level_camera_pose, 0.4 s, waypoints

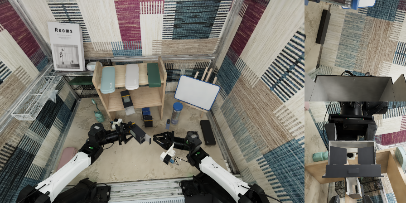R 16 642 284, -98 -1 21, 5 -98 17, 23. L -106 646 332, 92 12 37, 4 -97 23, 61. Camera 900, 0 77 64, 100 0 0
R504660321402499521505402517023 L473661333592512537504403523061

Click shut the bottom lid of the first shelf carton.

R499658318401498512504402518013 L473661333592512537504403523058
